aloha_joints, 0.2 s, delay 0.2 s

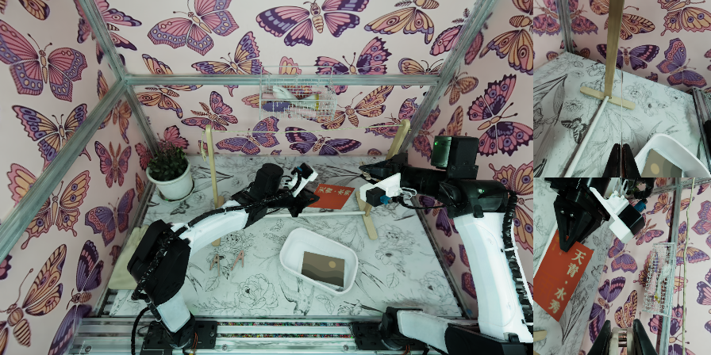R joints 0 70 91 -57 -42 -107, 300 -192 398, 60 67 -44, 41 22 89, 18. L joints -41 99 72 4 33 2, 326 -90 247, 24 -92 -31, -94 -30 19, 1. Camera -117 57 865, 65 0 -76, 1 -100 0
[-0.709, 1.720, 1.254, 0.071, 0.580, 0.037, 0.01, -0.005, 1.228, 1.594, -0.996, -0.739, -1.860, 0.19]

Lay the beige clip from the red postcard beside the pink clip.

[-0.753, 1.704, 1.303, -0.182, 0.597, -0.222, 0.00, 0.065, 1.189, 1.481, -0.957, -0.642, -1.851, 0.15]
